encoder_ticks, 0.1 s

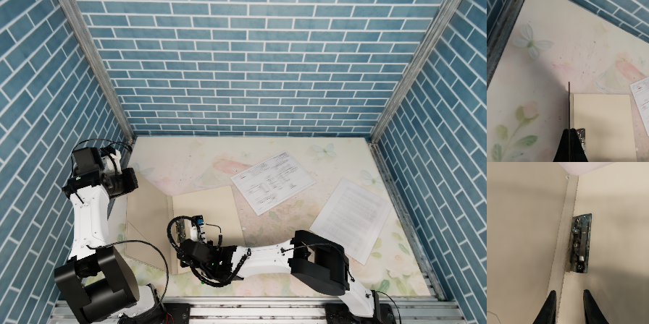R joints 77 126 83 2 26 53, 200 231 60, 58 56 -59, 36 -82 -44, 25. L joints 26 80 71 -46 23 -1, 348 398 205, 63 -13 -76, 22 -92 33, 3. Camera -130 55 896, 63 -1 -78, 0 -100 1
2922,3482,2996,2069,2341,2650,25,2345,2963,2853,1520,2312,2036,3

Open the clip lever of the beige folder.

2921,3485,3002,2052,2344,2627,23,2345,2965,2848,1502,2312,2038,0
